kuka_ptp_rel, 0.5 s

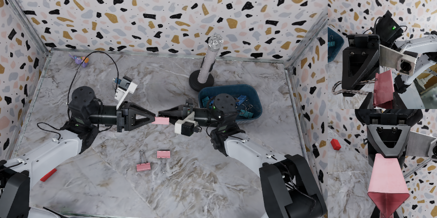R joints 22 104 54 47 -66 -48, 336 0 225, 2 100 -3, 70 0 72, 6. L joints -19 92 50 39 71 -42, 308 33 260, 1 -100 0, -69 -1 72, 24. Camera 24 -8 873, 46 1 -89, 6 -100 2

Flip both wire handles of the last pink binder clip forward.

R: PTP_REL {A1 -0.70, A2 -0.35, A3 -0.72, A4 0.30, A5 -1.46, A6 -0.42}
R: GRIP(24.4)
L: GRIP(16.5)
